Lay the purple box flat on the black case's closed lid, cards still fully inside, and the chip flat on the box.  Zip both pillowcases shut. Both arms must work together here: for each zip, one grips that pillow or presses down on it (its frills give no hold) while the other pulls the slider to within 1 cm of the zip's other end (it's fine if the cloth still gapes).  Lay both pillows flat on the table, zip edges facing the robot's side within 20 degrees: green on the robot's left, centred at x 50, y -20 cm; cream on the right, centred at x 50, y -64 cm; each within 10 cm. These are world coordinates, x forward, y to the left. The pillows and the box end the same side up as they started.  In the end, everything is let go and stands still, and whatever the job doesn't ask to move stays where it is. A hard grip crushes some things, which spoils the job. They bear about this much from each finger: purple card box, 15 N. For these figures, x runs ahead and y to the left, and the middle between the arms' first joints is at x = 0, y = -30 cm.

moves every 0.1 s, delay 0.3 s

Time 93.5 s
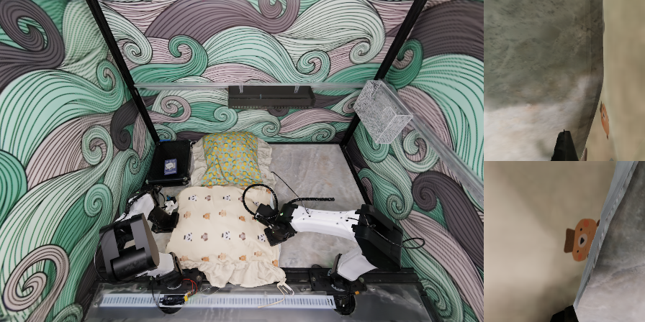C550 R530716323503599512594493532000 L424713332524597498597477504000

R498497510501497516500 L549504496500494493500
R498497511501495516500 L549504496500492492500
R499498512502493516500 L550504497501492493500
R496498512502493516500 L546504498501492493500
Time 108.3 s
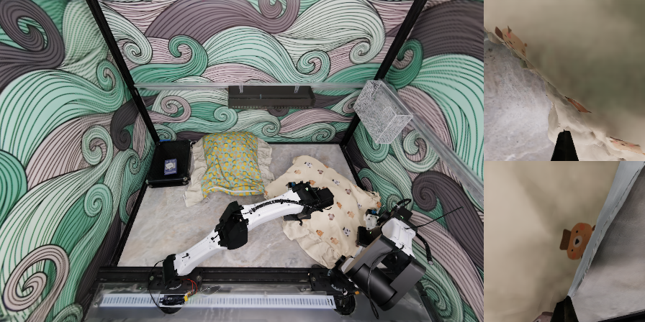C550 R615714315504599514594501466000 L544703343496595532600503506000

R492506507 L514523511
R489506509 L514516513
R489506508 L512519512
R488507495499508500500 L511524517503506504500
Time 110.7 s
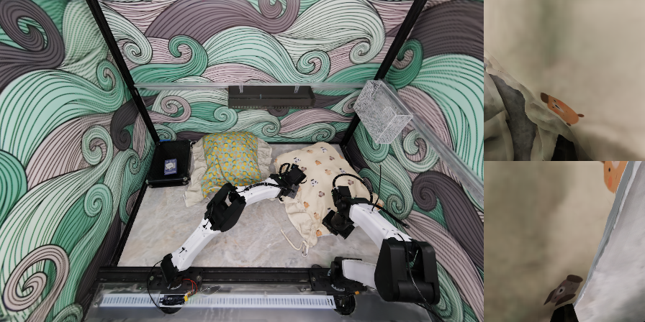C550 R588716329508600505563499422000 L551713386528579555588502453000

R487500531504515496500 L511520536503515497500
R486501531504516496500 L511519538503516497500
R488501528503514496500 L511518531503515497500
R491501525503513496500 L507521526502513498500
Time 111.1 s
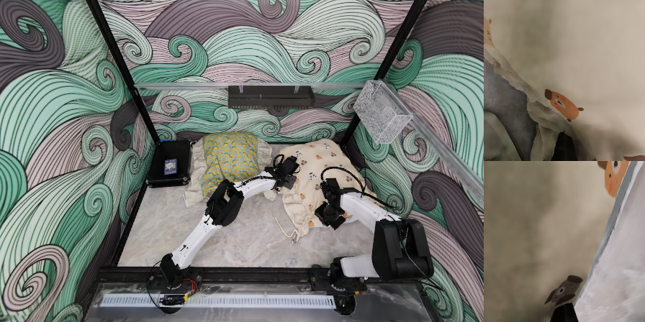C550 R583715337509599505554499416000 L552713398537575555583500444000

R493501521502512496500 L506523520501513498500
R497501516502508496500 L507524513501510499500
R500502510502505495500 L505526505499508500500
R505500492501503495500 L496525497498506501500
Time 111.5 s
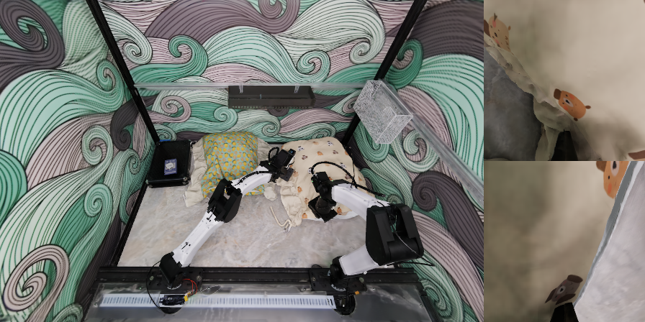C550 R577715345509599505544500410000 L553711410545570555578500437000

R507499482501502495500 L489522496498504501500
R508499479501501495500 L488520495498504500500
R508482481500501495500 L493484501501503497500
R507467485499501495500 L500449508504503494500
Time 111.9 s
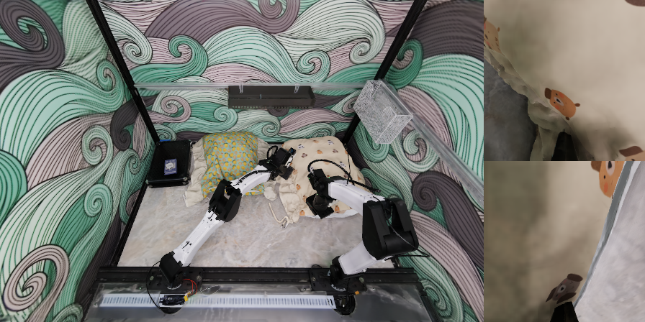C550 R576715347509599506540502408000 L553714411547570553574501433000

R506471489498501495500 L502453508504502494500
R506482491499500495500 L503465506503502495500
R507497489497500495500 L502483503502502497500
R507502488496500494500 L502496502
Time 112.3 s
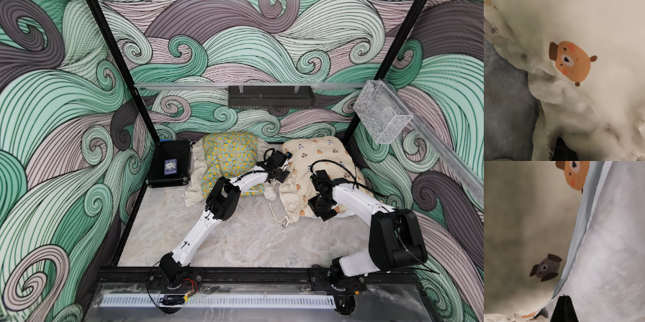C550 R576709344509599508539504408000 L549715410546573550573500432000

R507502491497500495500 L502500502
R507502492497500495500 L502498503501502498500
R506502494498501496500 L502498503501502498500
R505502495499500496500 L502498504
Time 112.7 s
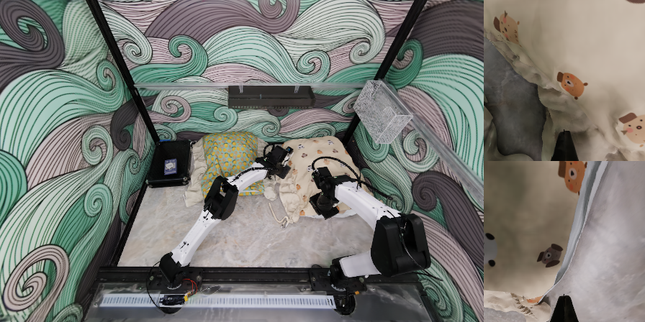C550 R576706343509599508539504408000 L549709410547572551573500432000

R503502497 L502498504
R501501499 L502498503
L502500502
L501503500
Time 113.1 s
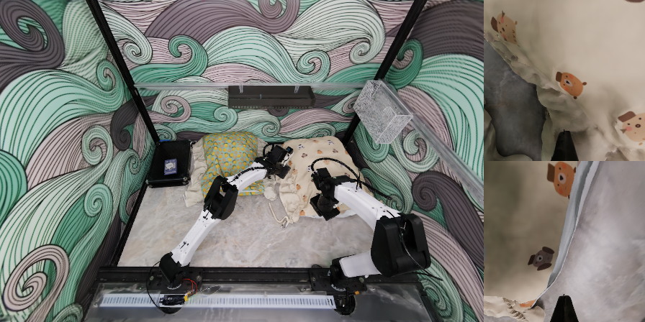C550 R577706342513599506539501408000 L549708410549571550572500431000

L501504500
L500505500
L500505499
L500505499
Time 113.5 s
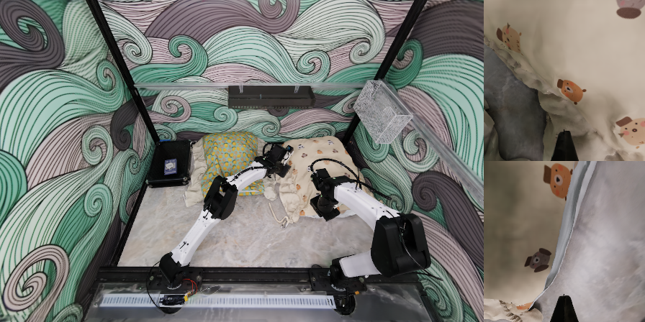C550 R578706341514599506539500408000 L550707411550570551572499431000

R489495510501497502490 L486502494499496501514
R479490520502494504500 L472499488499493501511
R471485529503491505500 L460494484498490502506
R467487533503490506500 L458474488502488499510
R465491531502489506500 L459460495507486496510
R465495530501489506500 L458461495507485496506
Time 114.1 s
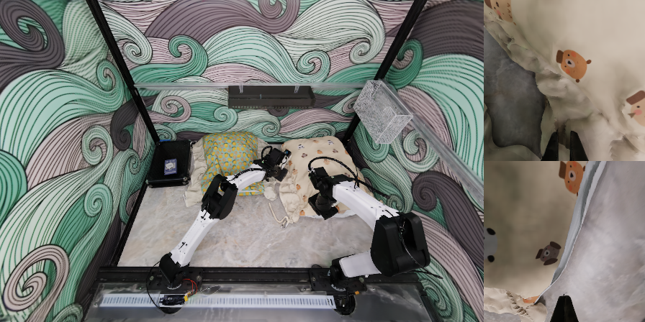C550 R575704345513599509542502409000 L545714407546574548573499431011

R464497531501488506500 L457469493506485497511
R463497533502488506500 L456477491505485498511
R463498534503488506500 L455482489504485499507
R461499535504487506500 L454484488504485499512
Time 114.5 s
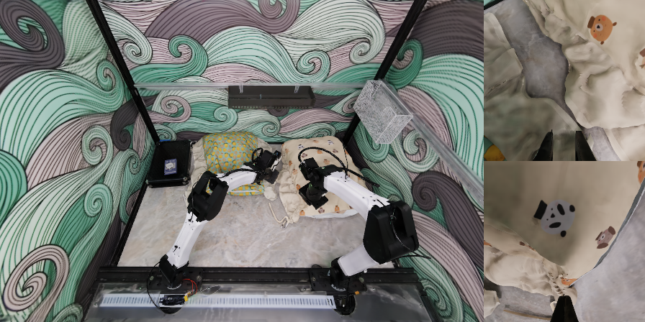C550 R565701354509599514551507414000 L532707402541573554579501439022

R461499536504487506500 L453483489504485499511
R461499537505487506500 L453484489505485499506
R461499538505487506500 L452487488505485499512
R461499538505487506500 L452491487505485499512
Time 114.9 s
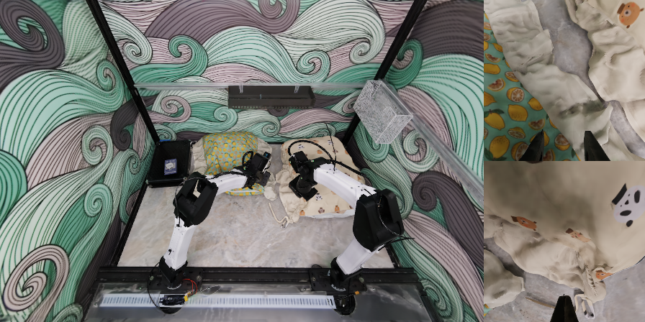C550 R556700363504599517560511421000 L519704397534573560586502449038

R460500538505487505500 L452494487505485499506
R460500538506487505500 L452495487505485498511
R460501537506486505500 L452496487506485498511
R461501537506486505500 L452497487506485498506
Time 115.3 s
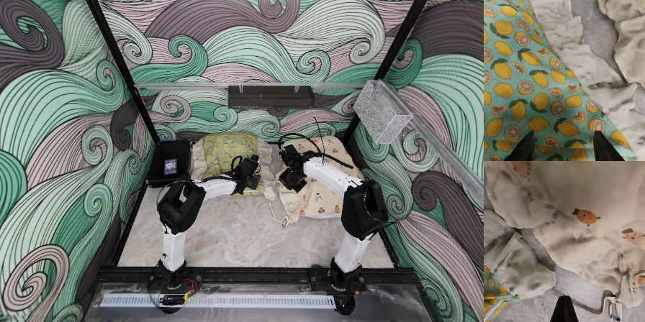C550 R546699374499598522568517428000 L505703393527571565591503459052

R460501538506486505500 L453497487507485498500
R460501538506487505500 L452498487507485498500
R459501537506487505500 L452498487507486498500
R460502536506486504500 L452498487507486498500
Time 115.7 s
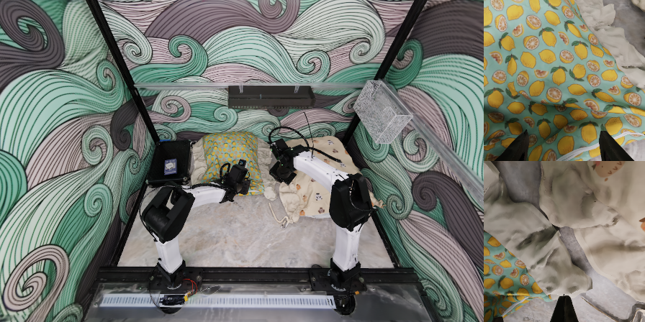C550 R535698384494596526575522437000 L491704388519569570595504470063

R460502536506486504500 L453499486508486498500
R461503534506486503500 L454500485508486498500
R462506532505486503500 L455505485508486498500
R463508530505486502500 L455508487508486497500
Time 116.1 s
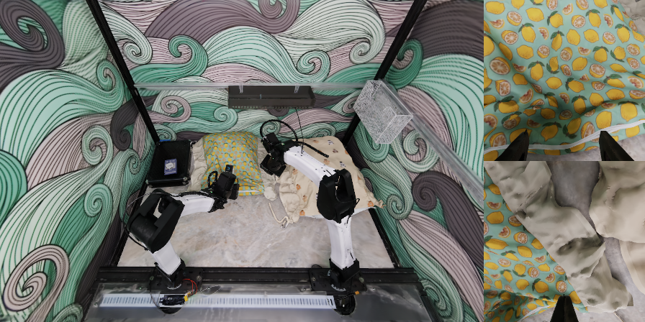C550 R525697396488594532580529448000 L477706383512566574598504481063

R466510528504487502500 L458510488508487497500
R475510520502490501500 L469505492507490498500
R481514514501491501500 L476501494508492498500
R485517510500492501500 L479499496508493497500
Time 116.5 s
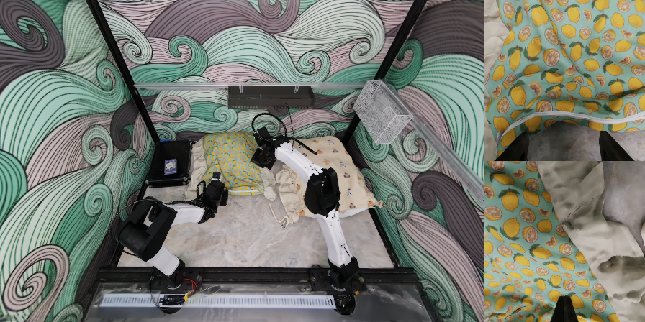C550 R514696407482591538585534459000 L464710378504562578600503492063

R485518509501493501500 L478501494507492498500
R485518510501493501500 L479502494506493499500
R485516509501494502500 L483502495505494499500
R485512511502494502500 L484503495504494499500
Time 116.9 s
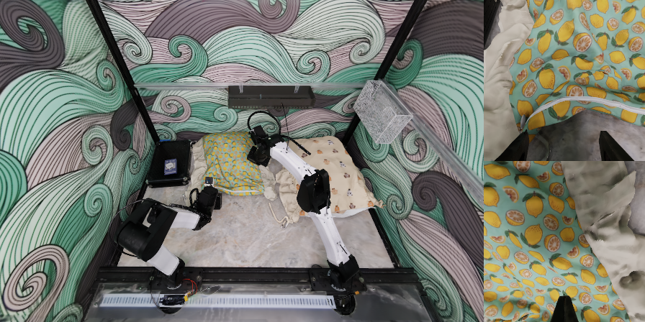C550 R510697411480590539587535465000 L457712376500558581600502499063

R487512510502495502500 L485505494502495500500
R488512510502495502500 L486507493501495500500
R488513508501495502500 L485509492501495501500
R488513509502495502500 L485510492500495501500
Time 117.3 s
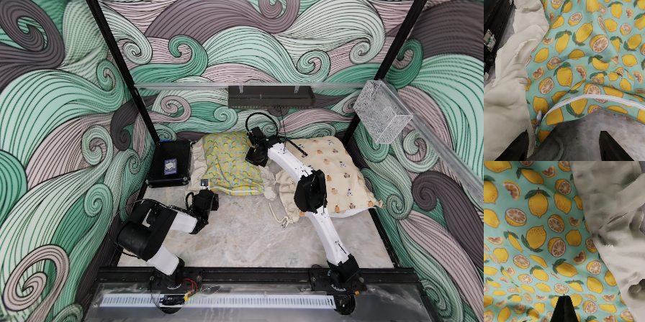C550 R507700413479589539588535468000 L453712376499554584600499502063

R489511508501495503500 L487509493500496501500
R490510507501496503500 L490506495500496501500
R490509507501496503500 L492505495499497501500
R491509507501496503500 L493506494499497501500
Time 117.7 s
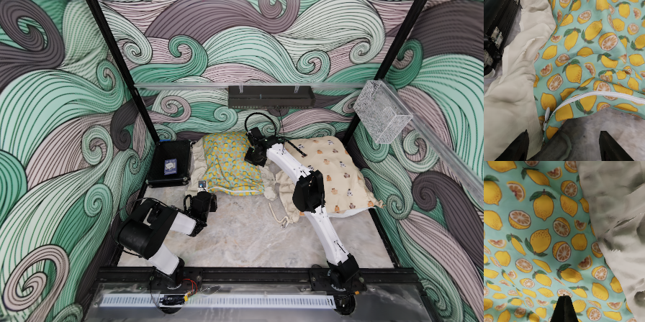C550 R507701414479589540589535470000 L451713375497553585600499504063

R491508507501497503500 L493506494498497501500
R491508507501497503500 L493506494498497501500
R493508506501497502500 L493506494498497501500
R495505504 L495505495
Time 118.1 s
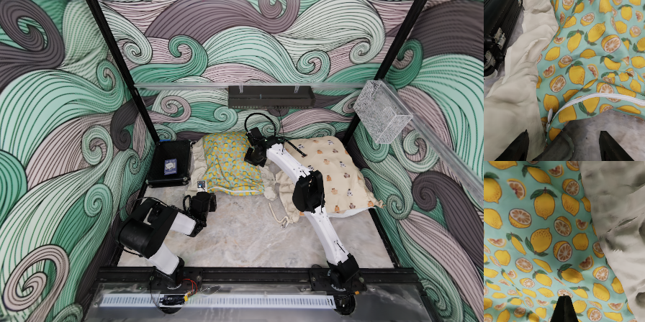C550 R506701414478589539589535470000 L451713375497552585600498505063

R498500503 L496504497
R499497502 L498502499
R500497502
R501499501
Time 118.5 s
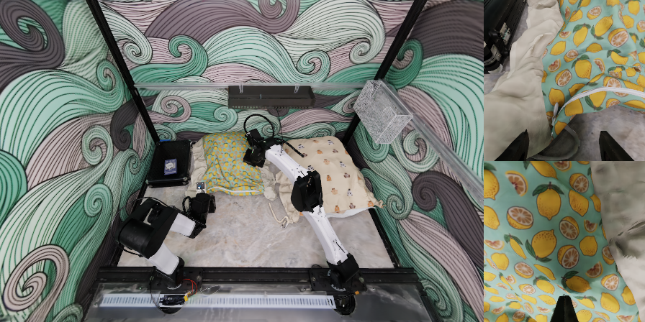C550 R504704415476589539589536473000 L449714374495553585600499507063

hold
hold
hold
hold
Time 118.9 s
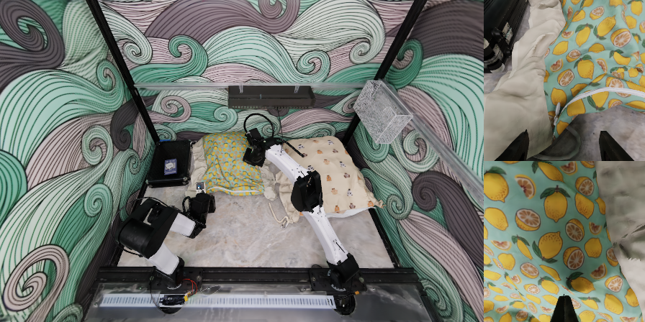C550 R504703415475588540589537474000 L449714374494553585600499508063

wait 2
R501503499 L500504506
R501504499 L500507512
R501506499 L500506516
R501506499 L504498521504502499500
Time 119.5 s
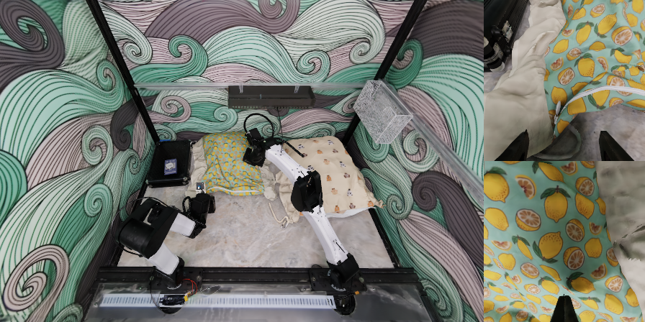C550 R504703416475588540589537474000 L449715374494554584600499508063

R501504500 L508491522507503498500
R501502500 L508492520506503498500
L508492516505503498500
R501504499 L507492513504503498492
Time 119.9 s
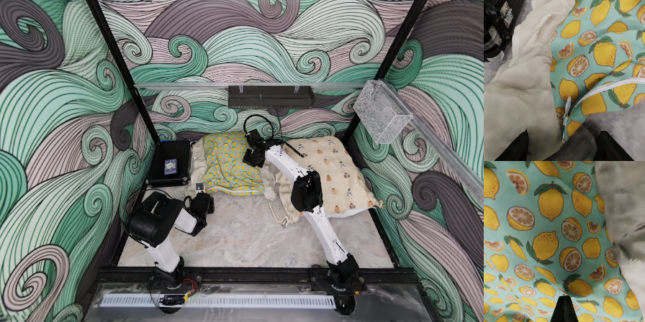C550 R504705415475589539589537474000 L446720375491557582599501510063

R500503500 L507492510503503499492
R500503500 L507492509503503499489
L507492508503503499484
R502500499 L507493508503503499484
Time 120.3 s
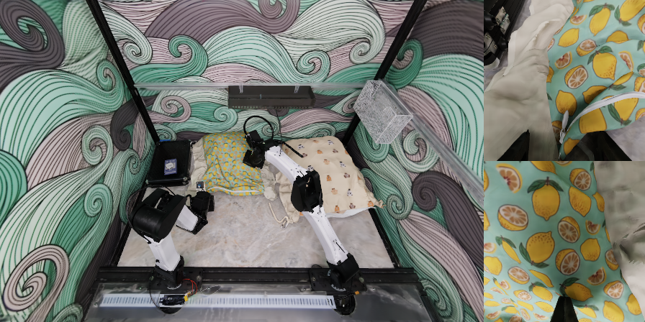C550 R504707415475589539589537473000 L447720378491556583599500510058

R502500498 L506494507503503499484
R502500497 L504495505502502499484
R502500497 L502496503502501500484
R503500497 L501497501501500500484
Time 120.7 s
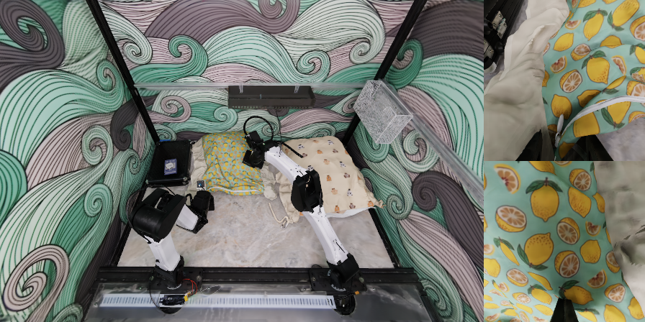C550 R503707416475588540589538474000 L448719379493555583600500509037

R503500497 L501498501501500500485
R502500497 L500498501501500500492
R502500497 L500498501501500500492
R502500496 L500498501501500500492
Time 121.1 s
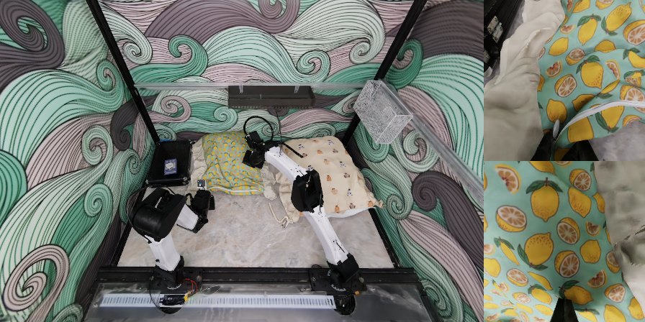C550 R503707416474588540589538474000 L448719380494554584600499508023

R502500497 L500498501
R502500497 L500498501
R502500497 L500498501
R502500497
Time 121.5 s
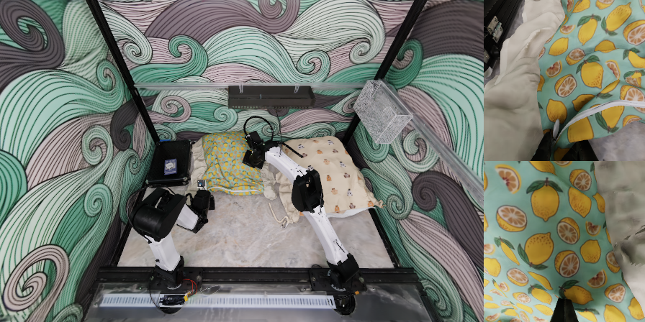C550 R503707416474588540589538474000 L448719380494554584600499508022

R502500497
R502500498
hold
hold
hold
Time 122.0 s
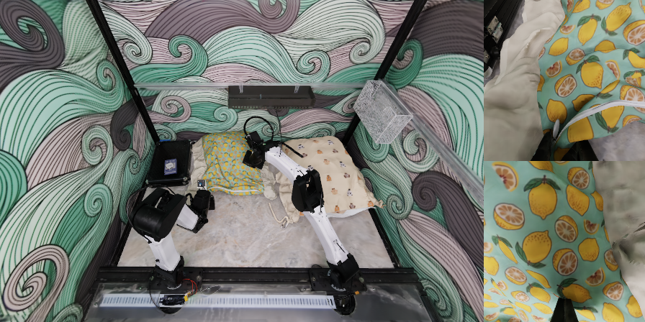C550 R504707416475588540589537474000 L448719380494554584600499508022

hold
hold
hold
R502511497499500499500 L501499500501502500490
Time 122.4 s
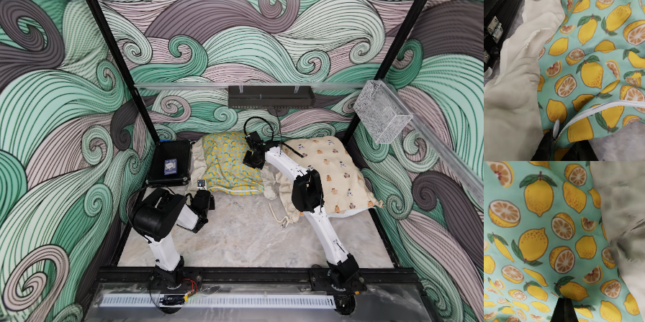C550 R504708415475589539589537474000 L448719380494554584600499508022

R505522492496500498500 L501500500501503500490
R507534489494500496500 L502501500501505500490
R509545487491500494500 L503502499500506500490
R507542488491500495500 L518501499500505500490
R508541489491500494500 L534501500500504500490
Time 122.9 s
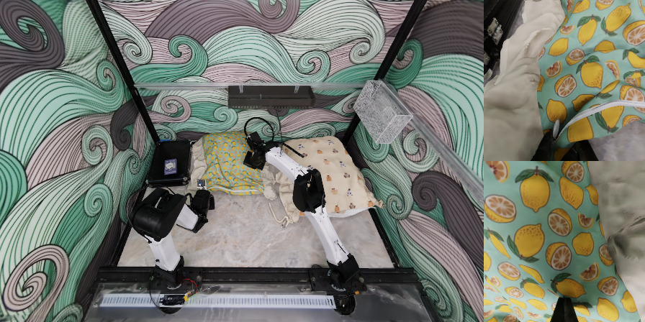C550 R504708414475589539589537474000 L448719380495554584600500507022

R508541489491500494500 L546501501500503500490
R507541489491500494500 L538501502
R508541489491500494500 L538501502
R507541489491500494500 L540501502498502500490
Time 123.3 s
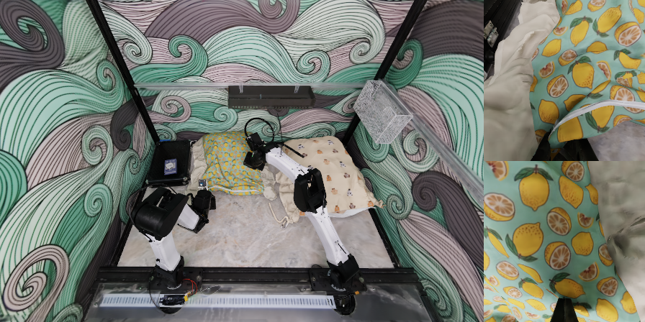C550 R505708414475588540589537474000 L452718381495552585600500506022

R508541489491500494500 L549501502498502500490
R507541488491500494500 L537502501
R508541489491500494500 L537502501
R508541489491500494500 L540501502
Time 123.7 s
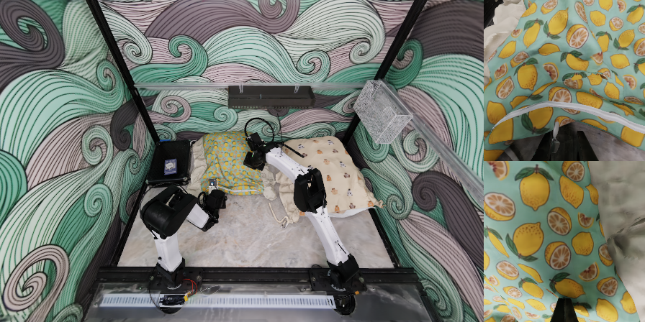C550 R505708414475588540589537474000 L463718382496552586600500505022

R508541489491500494500 L549501503
R508541488491500494500 L538501502
R508541488491500494500 L537501502
R508541488490500494500 L539501503
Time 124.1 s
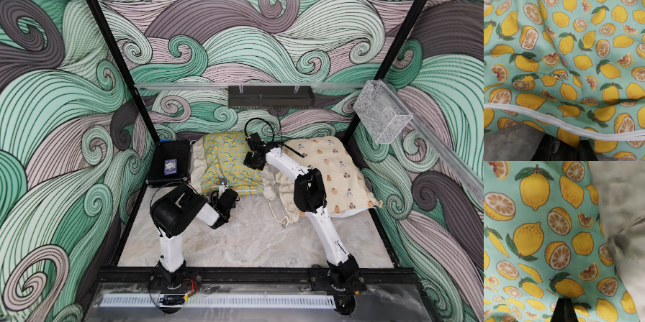C550 R505708414475588540589537474000 L475718382496552586600499505022

R508541489490500494500 L548501504498502501490
R508541488490500494500 L537501503498502501490
R507541488490500495500 L536501503498502502490
R506540488490500495500 L538501503497502502490
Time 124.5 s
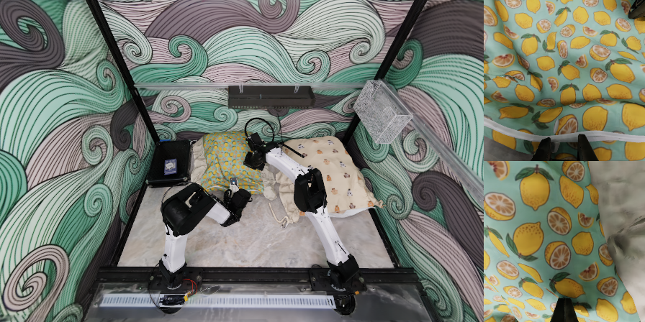C550 R505708414475588540589537474000 L486718383496551586600499505022

R506539488490500495500 L547501504497502502490
R506539488490499495500 L536500503497502502490
R506539488490499495500 L535500502498502503490
R506538488490499495500 L537500501497502503490
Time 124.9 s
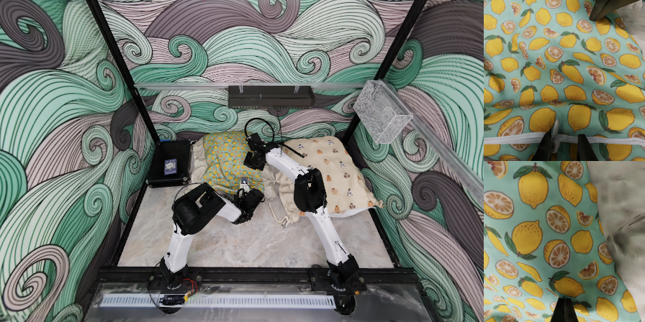C550 R505709414475588540589537474000 L498718384496551586600498505022

R505539487490499495500 L546501503497503502490
R506538487490499495500 L535501501497503503490
R505538487490499495500 L519501500497503503490
R505538487490499495500 L507502498497502503490
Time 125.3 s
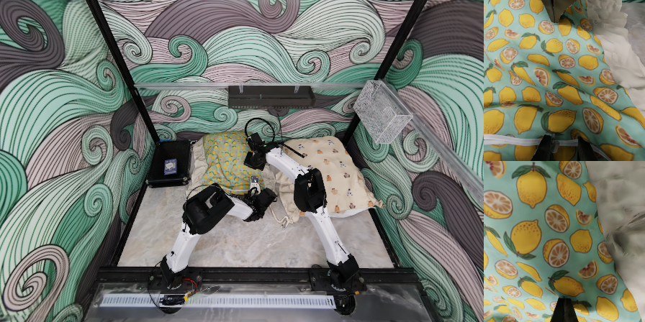C550 R505709415476588540589537473000 L510718385496551586600498505022

R501525492493499497500 L505502498497503503490
R498514496496499499500 L505502498497503503490
R496505500498499500500 L505502498497503503490
R496506500 L505502497497503503490
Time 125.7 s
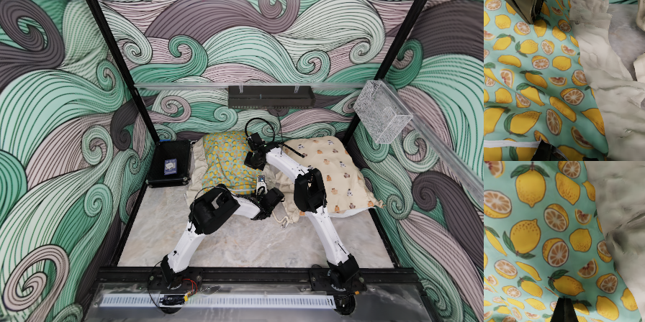C550 R505709415476588540589537473000 L516718386497551586600498505022

R496506495 L504503490497503503490
R497506490 L503503484498502503490
R497505487 L503503479498502503490
R496503487 L503503476498502503490
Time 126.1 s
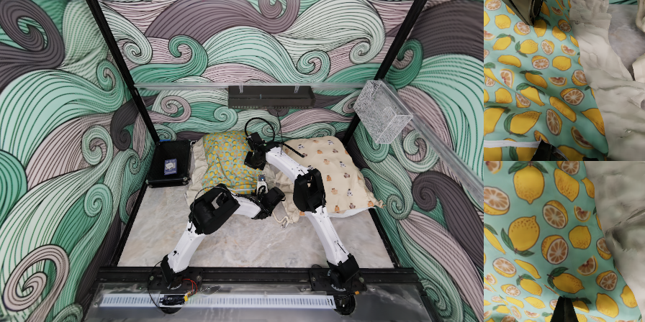C550 R506709415477589539589536473000 L516717386496551586600498506022

R494502488 L502503476499502503490
R491501489 L500502477499502503490
R490501490501498503500 L498502476499501502490
R489500490501498503500 L497502476499501503490
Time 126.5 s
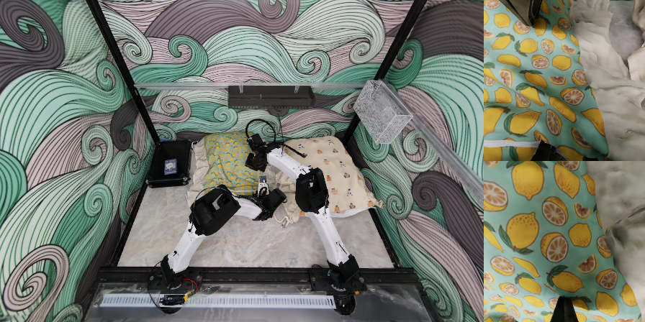C550 R507709412478590539590534472000 L518718384497552585600498505022

R488499491501498503500 L497502475499501503490
R487499494501498503500 L496502477
R487499496501498503500 L495502480499500503490
R487499497501498504500 L495502481499500503490
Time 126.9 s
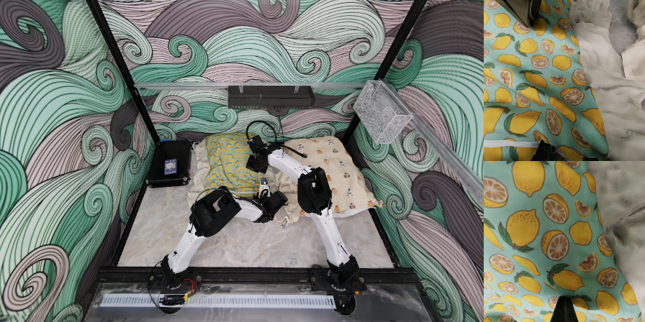C550 R508709409479590539590533472000 L519718381498552585600498504022

R486499498501498504500 L495501482499500503490
R486499498501498504500 L494501482498500503490
R486498499501498504500 L494501483498500503490
R487499500502498504500 L495502485499500503490
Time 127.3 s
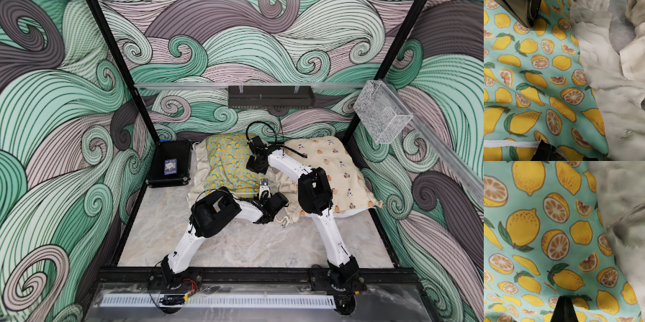C550 R509709408479590538590533472000 L519718380498552586600498503022

R487499504503499505500 L496502489
R488498508504499505500 L497501493
R488498510504500505500 L497501496
R488498511505500505500 L498501498
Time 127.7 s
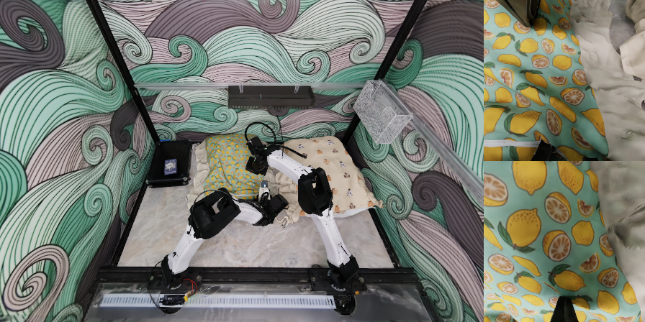C550 R508709406480591536591531472000 L518718377498552585600498503022

R488498512505500505500 L498501498
R488498513505500505500 L498501499
R488498513505500505500 L498501499
R488498513505500505500 L498501499
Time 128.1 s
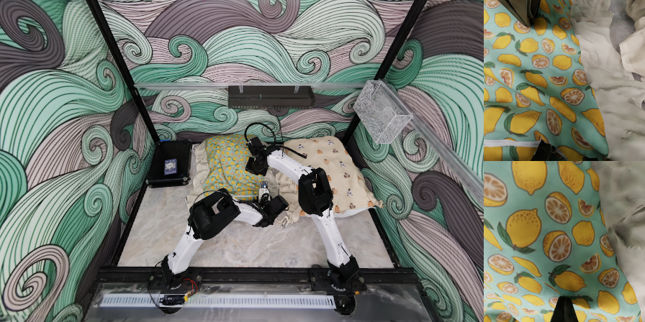C550 R508709405479592535591531472000 L518718376498553585600498504022

R488499513505500505500 L498501499
R488498513506500505500 L498501499
R488498513506500505500 L498501499
R488499513506500505500
R488498513506500505500
R488498513506500505500
R488498514506500505500
R494497507506500505500 L499500500500500502524
R500496501506500505500 L500500500500500502524
R501481498505500505500 L500491487500500500517
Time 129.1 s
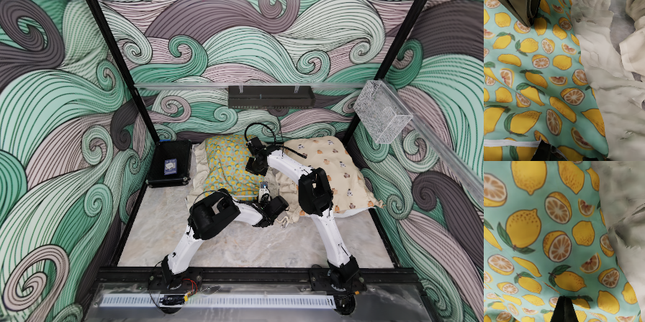C550 R508709404479592534591531472000 L518718376498553585600498504022

R501467497504500504500 L494480484501496496500
R507448489503500503500 L485463477502493494500
R513428480504500504500 L481450474503492493500
R509430486506500505540 L481463487503491493540
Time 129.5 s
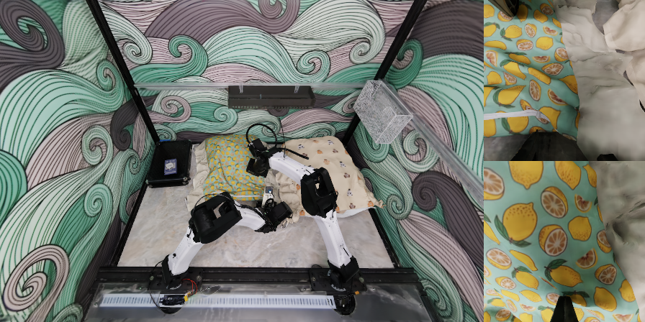C550 R508709403478591536590533472000 L521719369500555584600507496045

R509417487510499507540 L477464487502490494540
R510415486510499507540 L473467484501489496529
R508432490509499507540 L475477490501490497509
R503446498509500507540 L482484500502491495505
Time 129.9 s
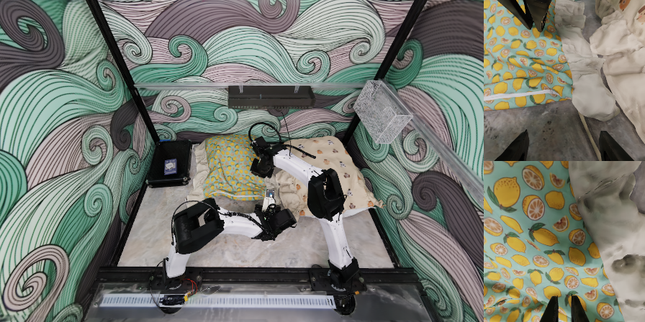C550 R513700395481593531591528471026 L520704356504553584600504493073

R497462506509500507528 L486497511501490496500
R495472509508499506512 L487504516501490496500
R493472511509499506505 L490503517501491496500
R492472512509499507500 L492502518502491495500
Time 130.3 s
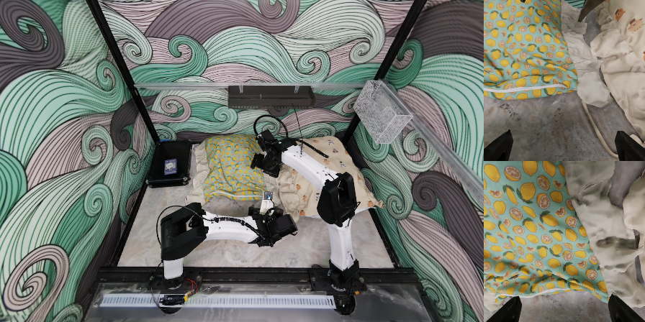C550 R517688389480593532591529471085 L516696349503553585600504494091

R492472512509499507500 L494502515502493495500
R493473511509499506500 L498503510501495496500
R494476509508499505500 L503503505501498497500
R496484506506500503500 L504502502
